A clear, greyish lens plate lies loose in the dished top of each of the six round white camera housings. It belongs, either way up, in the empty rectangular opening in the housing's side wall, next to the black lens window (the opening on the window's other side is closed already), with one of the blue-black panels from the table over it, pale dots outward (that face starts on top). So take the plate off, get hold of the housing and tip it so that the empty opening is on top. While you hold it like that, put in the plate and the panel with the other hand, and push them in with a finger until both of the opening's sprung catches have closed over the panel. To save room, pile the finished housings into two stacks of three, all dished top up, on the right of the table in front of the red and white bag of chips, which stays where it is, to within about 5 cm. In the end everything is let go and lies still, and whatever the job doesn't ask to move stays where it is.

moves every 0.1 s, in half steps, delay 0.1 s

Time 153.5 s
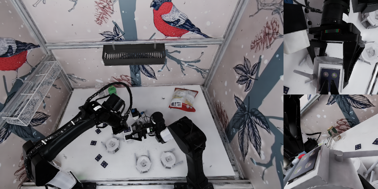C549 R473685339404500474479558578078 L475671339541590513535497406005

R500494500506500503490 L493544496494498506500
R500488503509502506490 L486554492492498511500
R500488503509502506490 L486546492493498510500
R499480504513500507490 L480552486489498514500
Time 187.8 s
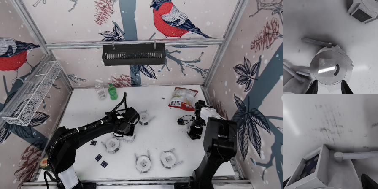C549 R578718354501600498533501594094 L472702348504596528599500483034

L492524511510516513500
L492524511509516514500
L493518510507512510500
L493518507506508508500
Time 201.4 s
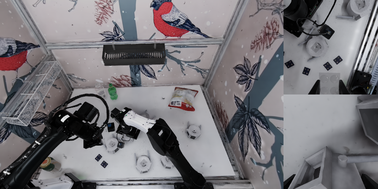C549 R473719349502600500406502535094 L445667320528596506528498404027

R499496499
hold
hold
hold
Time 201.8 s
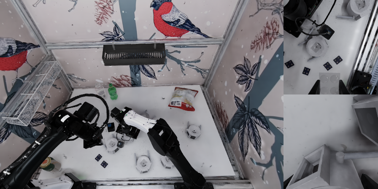C549 R473718349501600500406501535094 L445667320528596506528498404027

R501502499499502499471
R501502499499500499471
R501502499500500497484
R501502499500500497489
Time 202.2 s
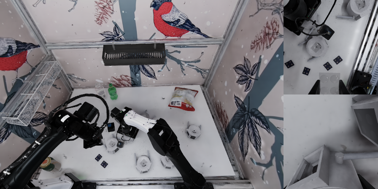C549 R473718349501600500407501536077 L445667320528596506528498404027

R503502500500500497489
R504502501500500497489
R499482504503500503490
R494462506506500506490
R496458504506512514490
R497456503506524525490
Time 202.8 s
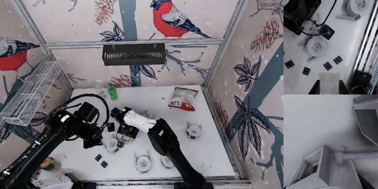C549 R473717348501600500407501536078 L445667320528596506528498404027

R496458501504534532490
R489466509502540538490
R479472516500544542490
R476478513499546544490
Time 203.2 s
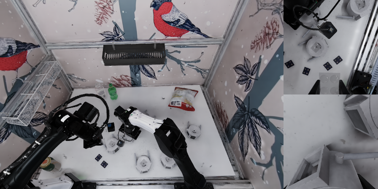C549 R475712347491600501414491550078 L445667320528596506528498404027

R475476512496544547490
R470468513495544548490
R468464516495544551490
R469462514493544550490
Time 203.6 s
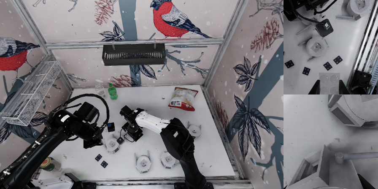C549 R476711346475597500429482568078 L445667320528596506528498404027

R469462512492542551490
R466462512491540552490
R468460513489540554490
R466458514486538554490
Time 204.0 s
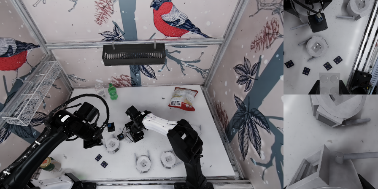C549 R476709345459591501450476583078 L445667320528596506528498404027

R466454514485536555490
R466450514483534557490
R468448510483532557490
R468446510482530558490
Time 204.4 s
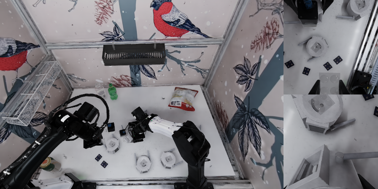C549 R475707345443582502472479594077 L445667320528596506528498404027

R468444510481528560490
R469442512481526560490
R470438510479522561490
R470434507479518561490
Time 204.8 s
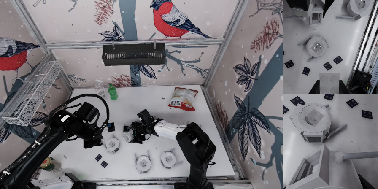C549 R475705344429570502492489599077 L445667320528596506528498404027

R472432506476516561490
R473428504476512561490
R477428503475508560490
R479426502475506560490
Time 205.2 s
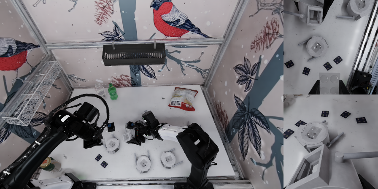C549 R474702343416554501505507600077 L445667320528596506528498404027

R482426499474500558490
R483430494472496557490
R487436493469490554490 L526498517
R491446489466488548490 L550498532
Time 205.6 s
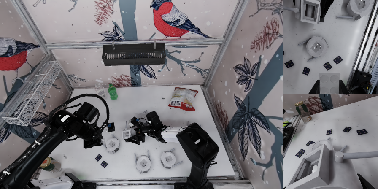C549 R473695342406533497506526596077 L445667320528596506528498404027

R494458489478488537490 L548496534
R496458487483486531490 L560488542506498497500
R497458489486484528490 L564480546508496497500
R500462489482482527490 L578476555508498497500
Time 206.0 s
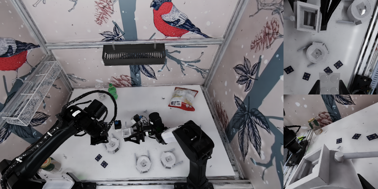C549 R473691341402517489498544590077 L452668324526596503527496404027

R503466489480480523490 L581482557507496496500
R504466487483480520490 L573486552506496497500
R503466489487480518490 L563486545506496497500
R501466493492482517490 L554486536506496497500
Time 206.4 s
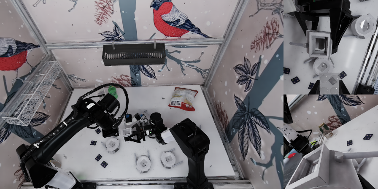C549 R473689339402508480488557581077 L464668332527596504526496404027

R500472497497486514490 L540486528506496497500
R500476503504492513490 L531494522506498497500
R501480504510496510490 L527500518
R500484506513498510490 L526502517
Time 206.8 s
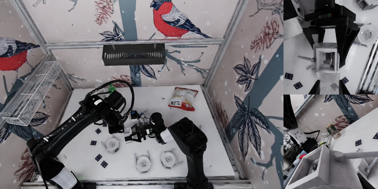C549 R473687337403503474482563575077 L470668336527596504527497404027

R500488508514500508490 L526502517
R500488508514500508490 L526500517
R500490508513500507490 L526498517506498497500
R500492506510500507490 L526498517506498497500
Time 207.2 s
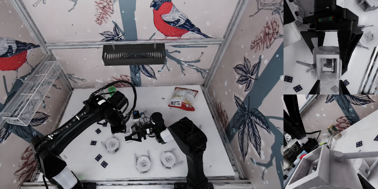C549 R473686338404502473480562576077 L472670337527596504527496404027

R499494501509500506490 L524498515506500497500
R499496501506500503490 L520496514506500497500
L517492511506500497500
L513488510506500497500
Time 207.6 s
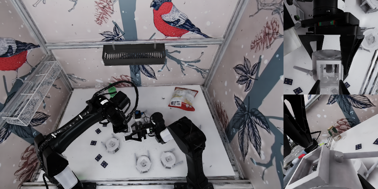C549 R473685338404500473478558579077 L474671338527596504527496404027

L511488508506500497500
L511490508506500497500
L511490506
L510492507
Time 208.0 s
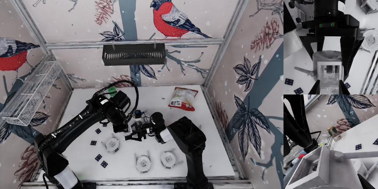C549 R473685338404500473478558579077 L474671339527596505527497404027

L507494504
L503500503
hold
hold
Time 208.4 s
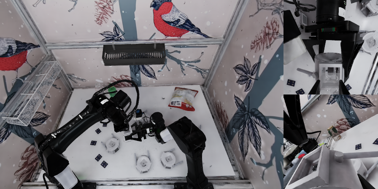C549 R473685338404500473478558579077 L475670339528596506527499404027

hold
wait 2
L497508497
L496514499
L494520497
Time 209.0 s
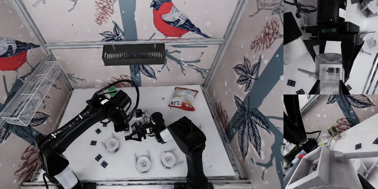C549 R473685338404501473479558578077 L475670340528596507527499404027

L493522496
L493514496
L493508496
L493506496
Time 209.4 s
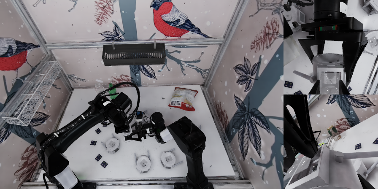C549 R473685338404501473479558578077 L475674339527596505527498404027

L493502496
L493496496
R500496500 L494492494
R500496500 L493492493
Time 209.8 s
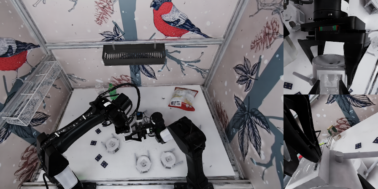C549 R473686338404501473479559578077 L475675339527596505527498404027

R500496500 L493492493
R500496500 L493492493
R500496500 L493492493
L494492494
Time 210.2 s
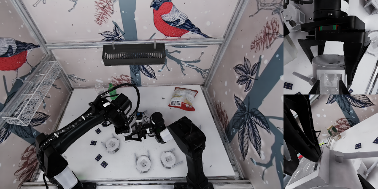C549 R473685338404501473479559578077 L475675339527596506527499404027

L496496496
L497498497
hold
hold
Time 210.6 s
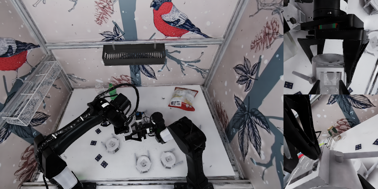C549 R473685338404500473478558579077 L475674339528596507527499404027

L499500499499500501514
hold
hold
L500500500500500500491
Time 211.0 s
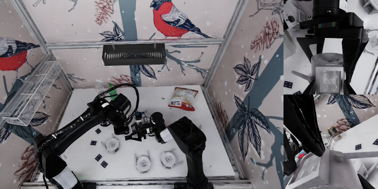C549 R473685338404500473478558579077 L474674339527596506527499404040

L501500501500500500491
L501498501500500500495
L501498501
hold
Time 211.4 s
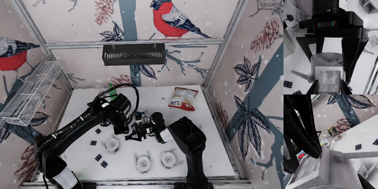C549 R473685338404500473478558579077 L474675338527596506527498404032

hold
L501494501
L501492501
L500486503
L500482500
L493462507501486499500
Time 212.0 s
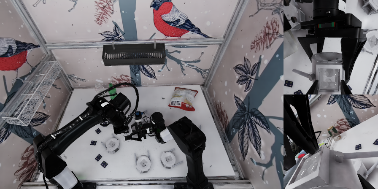C549 R473685338404500473478558579077 L474672338528596507527499404032

L485446513504474496500
L462462530508462494512
L440488547510454493512
L444502540510462496507
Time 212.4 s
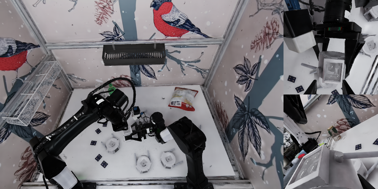C549 R473685338404500473478558579077 L472666341530595512537500407040

L451520544511462494500
L457534550514462491500
L466534543513468493500
L461534551515464490500
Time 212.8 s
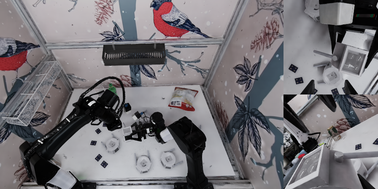C549 R473685338404500473479558579077 L462670345528594519554501416044

L462534558520462489500
L469530548518468490500
L465532553518464490500
L464536557520460489500
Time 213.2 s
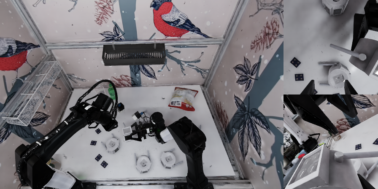C549 R473685338404500473479558579077 L455677349526593527567503426044

L469532548518466490500
L464536551518462490500
L464536557523460489500
L468530550520466491500
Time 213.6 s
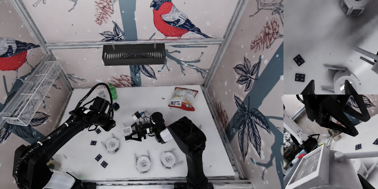C549 R473685338404500473479558579077 L449684354524591535579503438044

L462534553520462491500
L462536558524460490500
L466534548520464491500
L461540548520462491500
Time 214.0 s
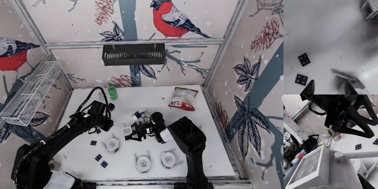C549 R473685338404500473479558579077 L443692358520588543588503453044

L461540557524458490500
L465538550520464491500
L461548548518460493500
L461550551518460493500
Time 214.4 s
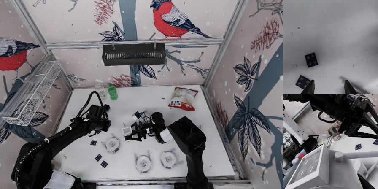C549 R473685338404500473479558579077 L438699362515585551595502469044

L464548546517464494500
L464546540516466496500
L471538538517468494500
L472534534516470496500
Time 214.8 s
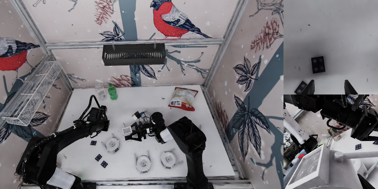C549 R473685338404500473479558579077 L433707366509582556599501484044

L475534528513474496500
L479522521511480497500
L483520517508486500500
L487520513507490501500
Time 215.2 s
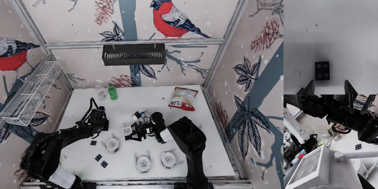C549 R473685338404500473479558579077 L431711369505580559600499493044

L489526511504492501500
L489528506503492503500
L489530506503494503500
L487530504503494503500
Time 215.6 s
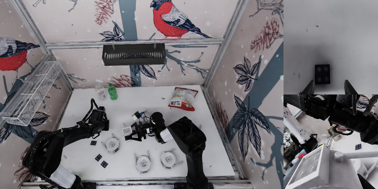C549 R473685338404500473479558579077 L431713370505580560600498494044

L490528504503494503500
L489522503503494503500
L490514504503494503500
L489512503504494501500
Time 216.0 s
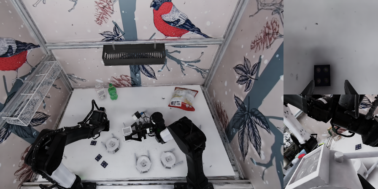C549 R473685338404500473479558579077 L431715370504580560600499495044

L489512503503494503500
L489512503503494503500
L490512501
L493508501
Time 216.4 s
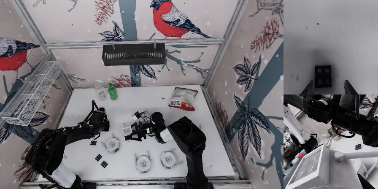C549 R473685338404500473479558579077 L430716370503579561600499496044

L496502501
hold
hold
hold
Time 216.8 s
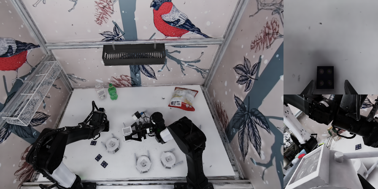C549 R473685338404500473479558579077 L429716371502579561600500497044

hold
L494506503
L489512506
L487514507500498500500
L493516504
L501516501
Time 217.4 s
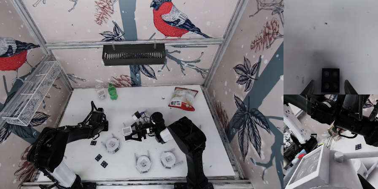C549 R473685338404500473479558579077 L427718371500579561600500500044

L504514501
L506514500
L506514500
L504512499
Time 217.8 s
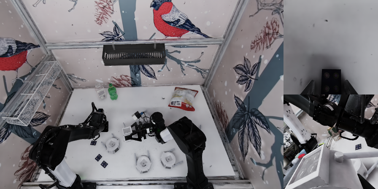C549 R473685338404500473479558579077 L427720372500579561600500500044

L504508499
L503508497
L504508496
L503508494
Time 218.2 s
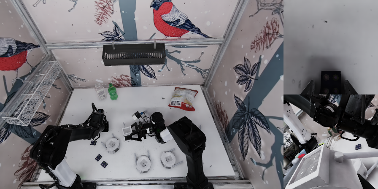C549 R473685338404500473479558579077 L427721372500578563600500500044

L503508494
L503508494
L503508494
L501506493
L501506493
